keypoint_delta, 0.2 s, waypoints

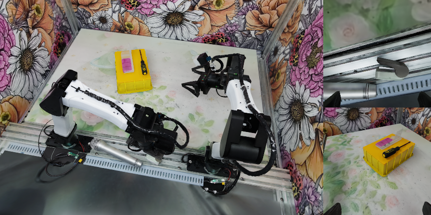R 124 641 577, -82 35 45, 49 1 87, 95. L -36 751 324, 4 98 20, 90 5 -43, 94. Camera 852, 1 83 56, 100 -2 0

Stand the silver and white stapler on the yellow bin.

R500500500500500500500501500 L504496488515494495508505501
